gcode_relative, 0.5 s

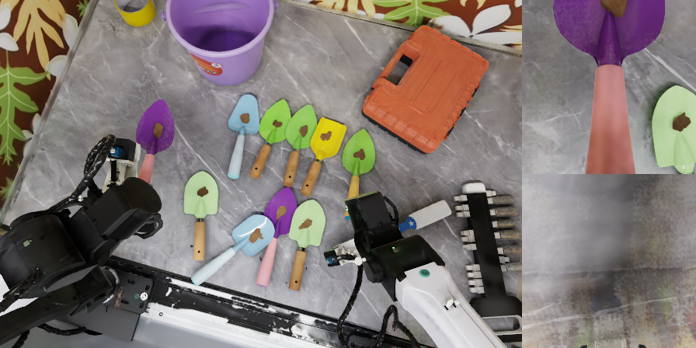R 242 -233 38, 32 -31 -90, 81 57 9, 22. L 195 239 150, 54 11 -84, 15 -99 -3, 25. Camera 146 3 756, 21 6 -98, 25 -97 0

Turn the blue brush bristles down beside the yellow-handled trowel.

T1 G91 G1 X2.1 Y-0.9 Z-1.0 A0.9 B0.1 C-0.3 S0.0
T2 G91 G1 X0.0 Y0.0 Z0.0 A0.0 B0.0 C0.0 S0.0
